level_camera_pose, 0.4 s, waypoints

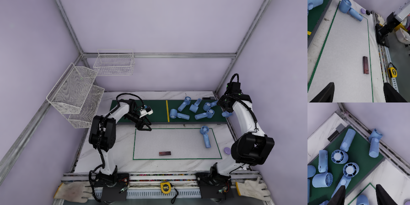R 478 666 518, 31 83 47, 73 11 -67, 46. L -21 741 400, 83 47 -29, 2 -54 -84, 68. Camera 894, 1 78 63, 100 -1 0
R620666379531583547573511433046 L495685350583547471502446416068

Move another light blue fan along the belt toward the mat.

R628678381541579545558516420064 L495684350584545471501444417067
